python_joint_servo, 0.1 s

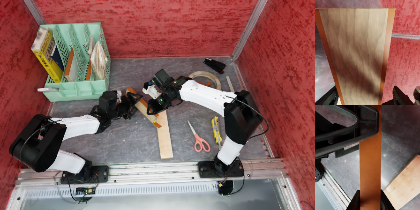R joints 42 98 74 -43 -23 12, 251 4 133, 1 51 -86, 57 -70 -42, 22. L joints -29 82 28 29 19 -82, 307 66 126, 58 -70 -42, 28 -31 91, 75. Camera -164 -1 848, 53 -3 -85, -4 -100 1
right.servo_j([0.734, 1.712, 1.289, -0.755, -0.404, 0.207])
right.gripper.move(0.022)
left.servo_j([-0.505, 1.431, 0.482, 0.502, 0.337, -1.439])
left.gripper.move(0.075)

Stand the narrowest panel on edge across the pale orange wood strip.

right.servo_j([0.733, 1.708, 1.294, -0.756, -0.406, 0.203])
right.gripper.move(0.000)
left.servo_j([-0.510, 1.428, 0.475, 0.500, 0.323, -1.445])
left.gripper.move(0.076)
